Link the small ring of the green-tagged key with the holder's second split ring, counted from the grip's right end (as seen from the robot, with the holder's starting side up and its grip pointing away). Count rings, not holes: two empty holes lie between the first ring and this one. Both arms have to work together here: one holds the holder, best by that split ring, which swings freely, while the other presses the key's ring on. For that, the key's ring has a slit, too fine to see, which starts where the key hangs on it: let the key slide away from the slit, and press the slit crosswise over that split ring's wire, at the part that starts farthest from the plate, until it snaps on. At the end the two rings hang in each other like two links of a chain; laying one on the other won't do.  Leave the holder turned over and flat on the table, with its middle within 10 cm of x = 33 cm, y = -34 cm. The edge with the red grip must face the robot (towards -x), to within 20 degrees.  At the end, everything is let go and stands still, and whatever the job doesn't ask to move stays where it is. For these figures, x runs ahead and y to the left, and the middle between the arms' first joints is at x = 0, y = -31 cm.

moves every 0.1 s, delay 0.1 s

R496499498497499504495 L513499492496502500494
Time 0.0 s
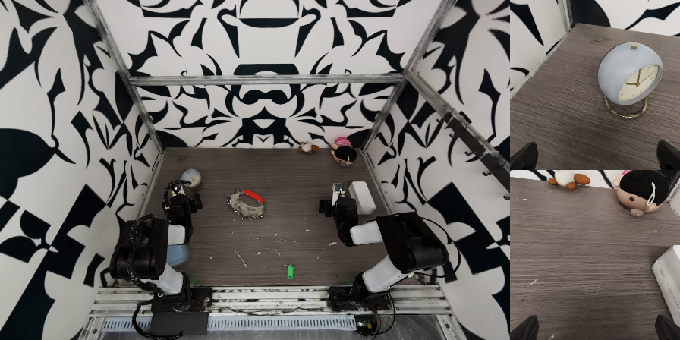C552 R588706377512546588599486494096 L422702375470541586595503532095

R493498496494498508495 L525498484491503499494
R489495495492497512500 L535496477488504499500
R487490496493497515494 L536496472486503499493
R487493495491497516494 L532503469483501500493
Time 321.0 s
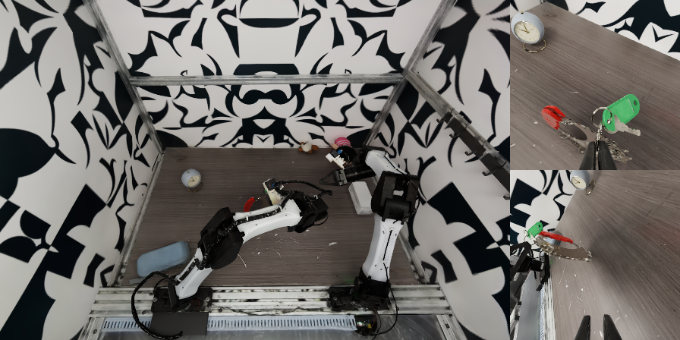C552 R568686383408540498532577556012 L513677357456550575584492554001

L501516492487498504500
L499509493488498505500
L496503494489498505500
L495497495491498506500
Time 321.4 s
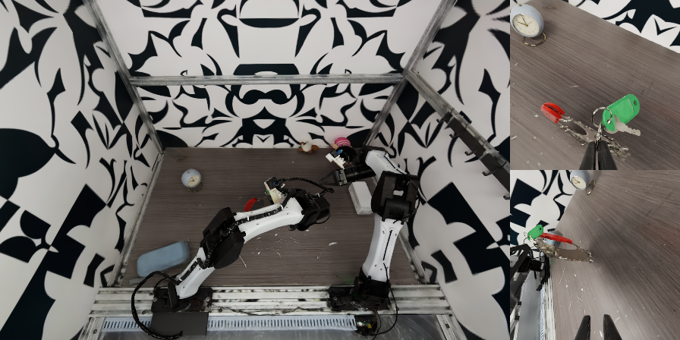C552 R568686383408540498532577556012 L514676357457555572583493555001

L492493498493498505500
L488492500494497505500
L481494501494496506500
L477494502495496506500
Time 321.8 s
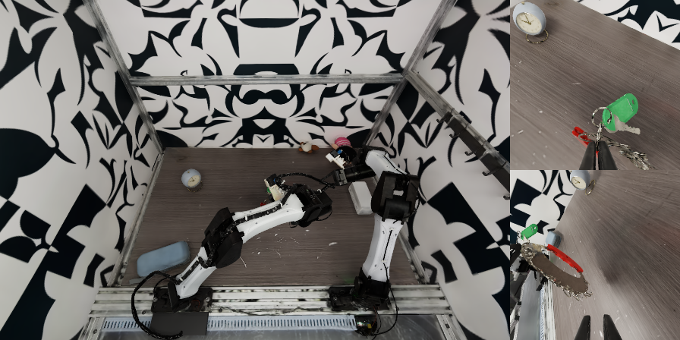C552 R568686383408540498532577556012 L514673356457558569582494557001

L472497502495497506500
L469497501496498505500
L467496500497499504500
L470494501
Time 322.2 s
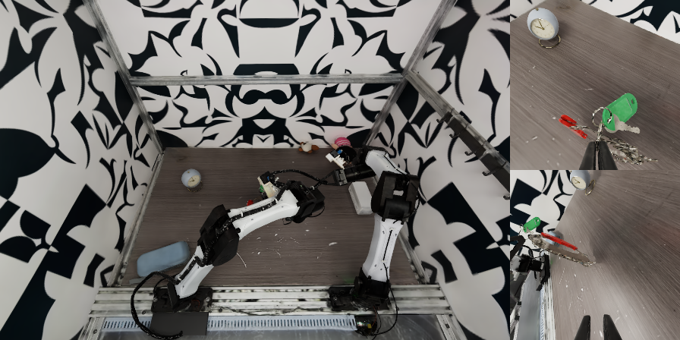C552 R568686383408540498532577556012 L507673357452559565580500559001

L472494503
L473495504
L474496505
L476497505
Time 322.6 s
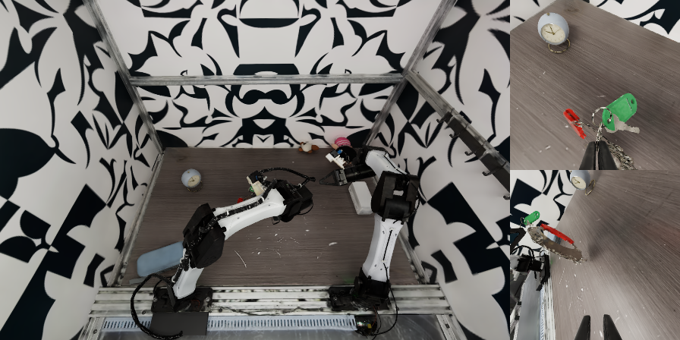C552 R568686383408540498532577556012 L499673357451559564580501560001

L481499504
L486501504
L489503503
L491504503
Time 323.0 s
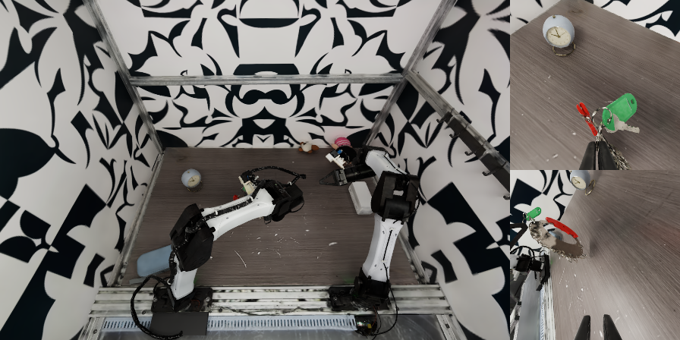C552 R568686383408540498532577556012 L492673358452560564580501560001

L492504503
L494503503
L497504502
L498506501
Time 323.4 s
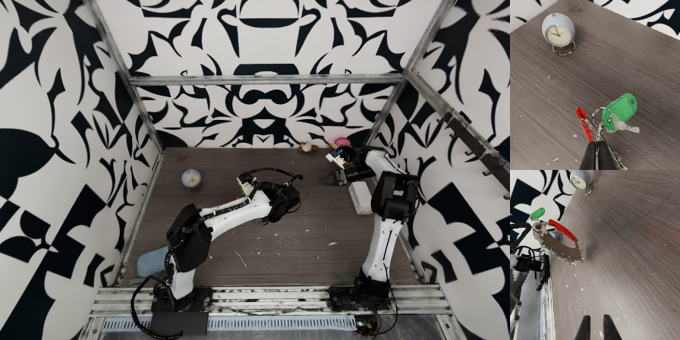C552 R568686383408540498532577556012 L491675358452559565580500559001

L498507501
L498510500
L498509499
L498509498497500501500
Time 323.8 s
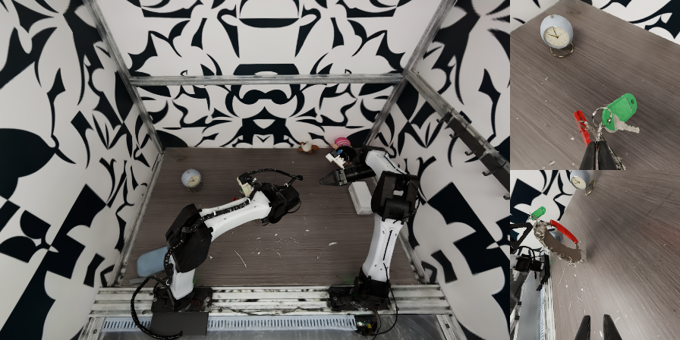C552 R568686383408540498532577556012 L491676359452558566580498559001

L498509498496500501500
L498509497496500501500
L498509497496500502500
L497509497496500502500
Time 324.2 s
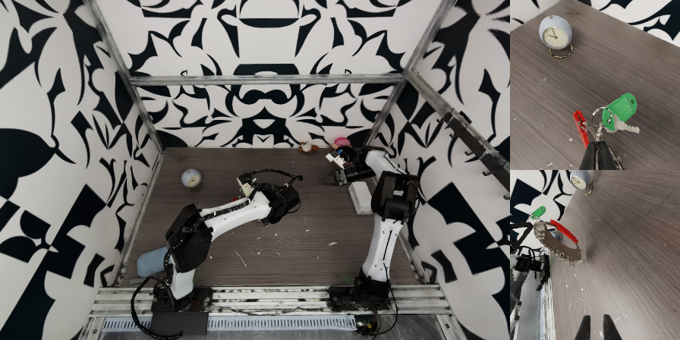C552 R568686383408540498532577556012 L491676359452557567580497559001

L498508497496500502500
L498508497496500501500
L499508497496500501500
L499508497496500501500
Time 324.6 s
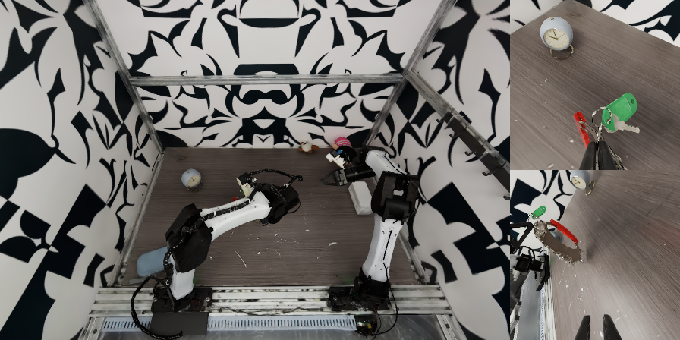C552 R568686383408540498532577556012 L490676359452557567580498559001

L500507496496500500500
L501507496496501500500
L501507496496501500500
L501506497497500500500
L501506497497500500500
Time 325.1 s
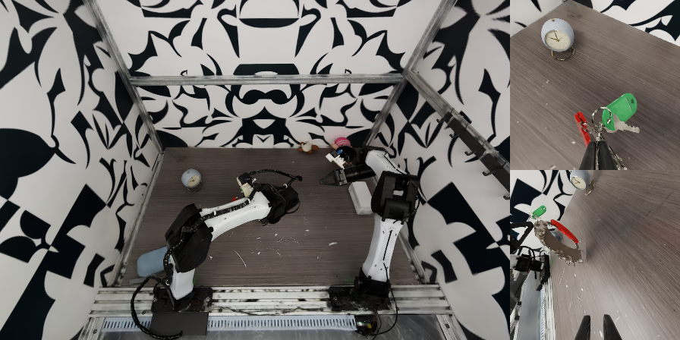C552 R568686383408540498532577556012 L490676359451556567581499559001

L501506497497500499500
L502504497497500499500
L502502497
L502500497
L502498498
L503497498
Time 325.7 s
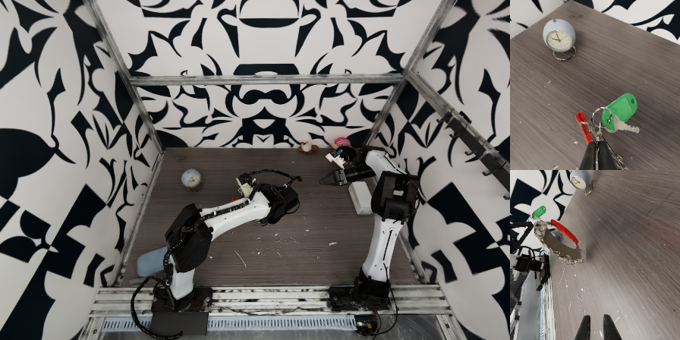C552 R568686383408540498532577556012 L489676359451556566581501559001

L504496499
L505496500
L505495500
L505495501
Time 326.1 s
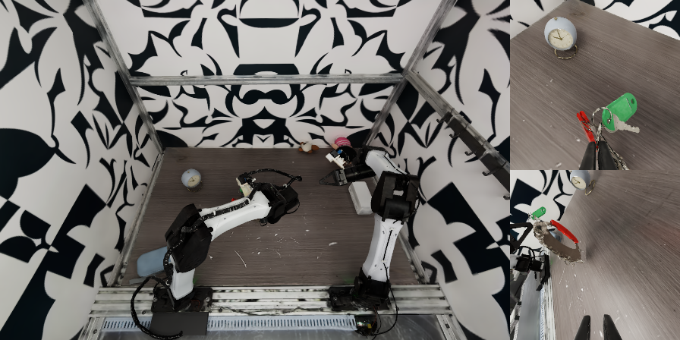C552 R568686383408540498532577556012 L489676358451558565581502559001

L504494501
L504493502
L504492502
L504492503
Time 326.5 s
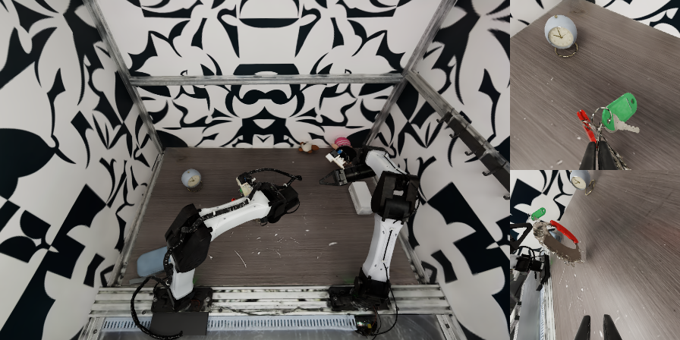C552 R568686383408540498532577556012 L489676358451559564581503559001

L504491503
L503490503
L503489504
L503488504
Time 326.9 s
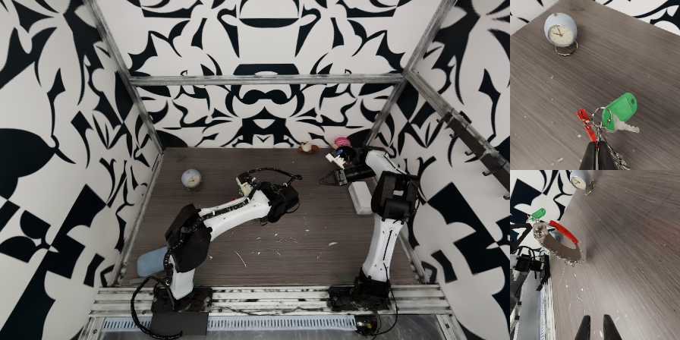C552 R568686383408540498532577556012 L489676357451560563581503559001

L503488505503500499500
L503487505504500500500
L502486505504500500500
L502486506504500500500
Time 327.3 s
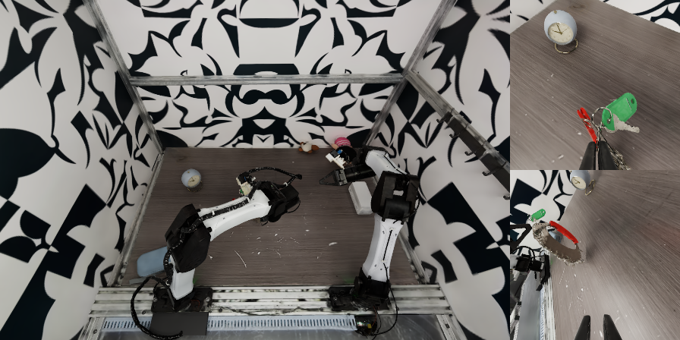C552 R568686383408540498532577556012 L490676357452561562581503559001

L502486506505500500500
L502487507505500500500
L502487507506500500500
L502487507506500500500
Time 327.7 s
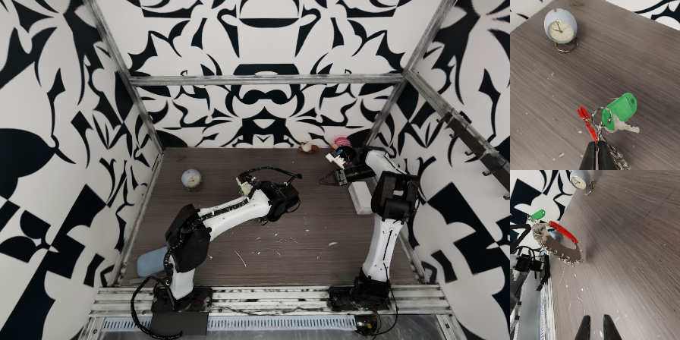C552 R568686383408540498532577556012 L490676357452562562581503559001

L501487507506500501500
L500489506505500501500
L499491505505500502500
L498494504504500503500
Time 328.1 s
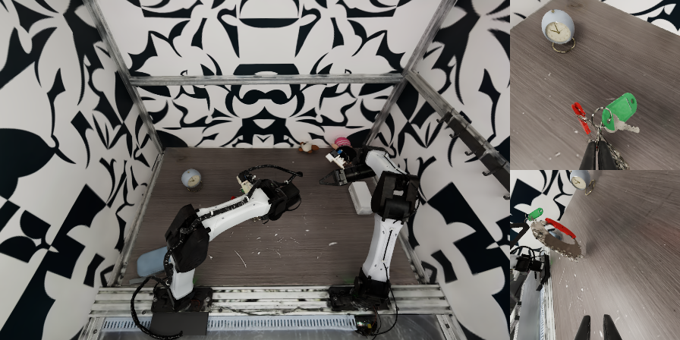C552 R568686383408540498532577556012 L491674357453562563581501559001

L498495503503500502500
L499496502
L499498502
hold
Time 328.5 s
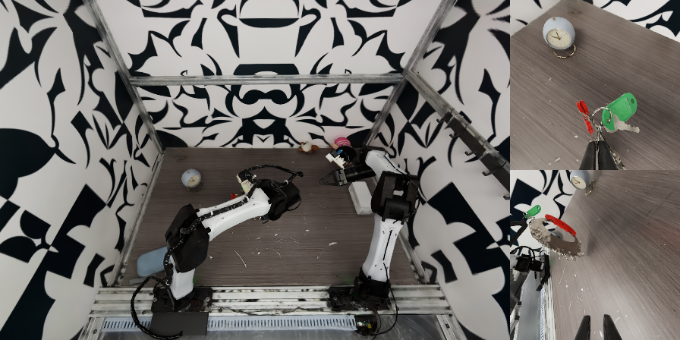C552 R568686383408540498532577556012 L490672358452560564581501559001

hold
hold
hold
hold
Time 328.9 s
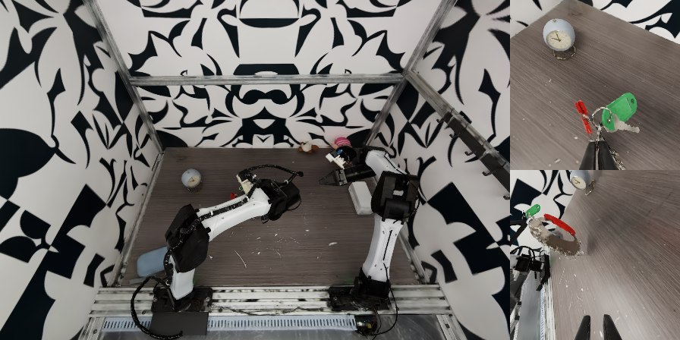C552 R568686383408540498532577556012 L490672358452559565581501559001

hold
hold
hold
hold
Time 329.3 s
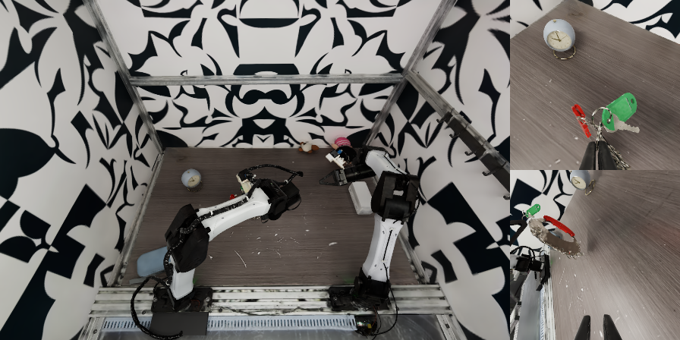C552 R568686383408540498532577556012 L490672358452559565581501559001

hold
hold
hold
hold
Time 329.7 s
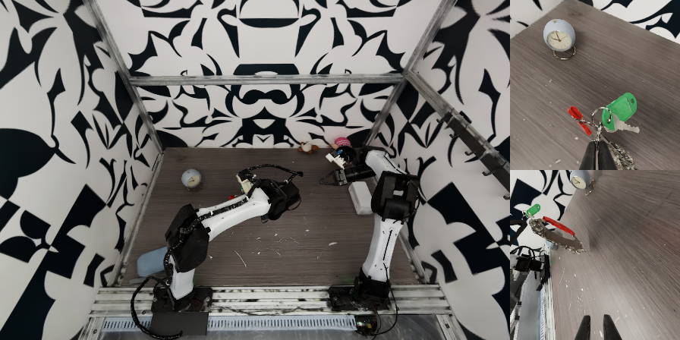C552 R568686383408540498532577556012 L490672358452559565581501559001

hold
hold
hold
hold
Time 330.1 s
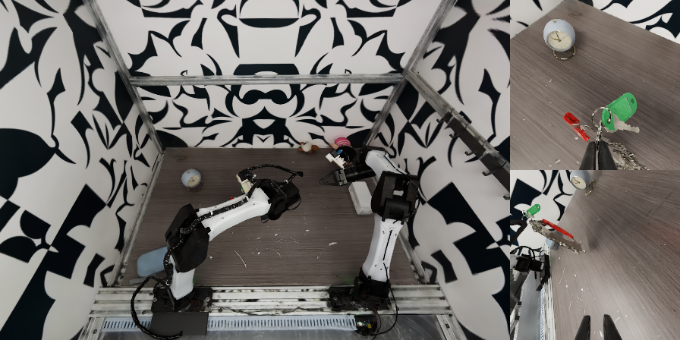C552 R568686383408540498532577556012 L490672358452559565581501559001

hold
hold
hold
hold
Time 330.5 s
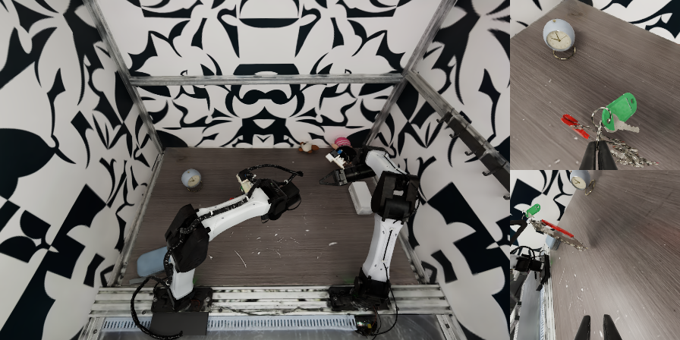C552 R568686383408540498532577556012 L490672359452559565581501559001

hold
hold
hold
hold
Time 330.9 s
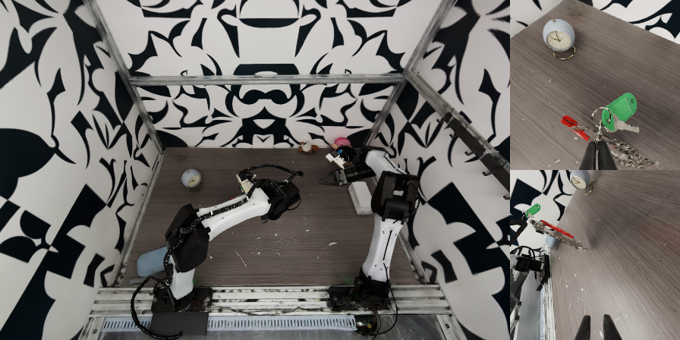C552 R568686383408540498532577556012 L490672359452559565581501559001

hold
hold
hold
hold
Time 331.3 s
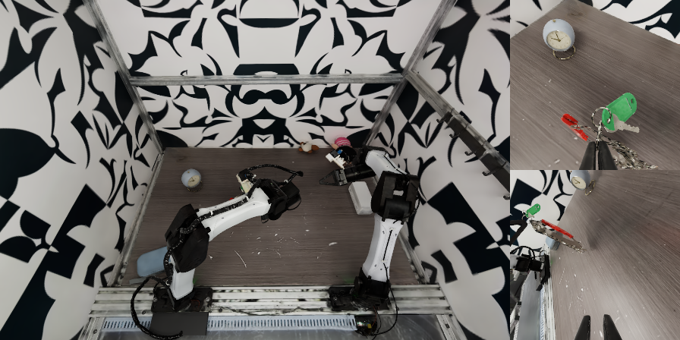C552 R568686383408540498532577556012 L490672359452559565581501559001

hold
hold
hold
hold
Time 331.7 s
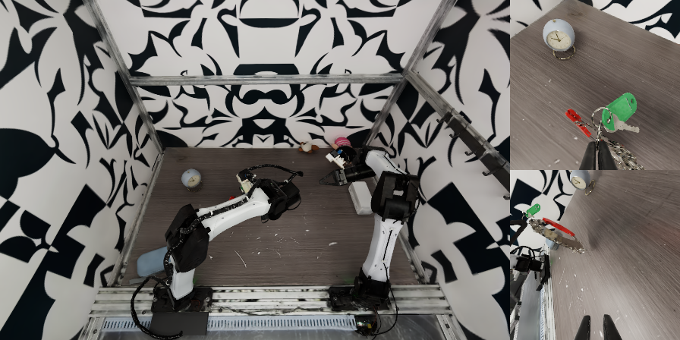C552 R568686383408540498532577556012 L490672359452559565581501559001

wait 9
L499500501
L498500503
L495501507501501501500
L493501511
L490501514501503501500
L489497518502503500500
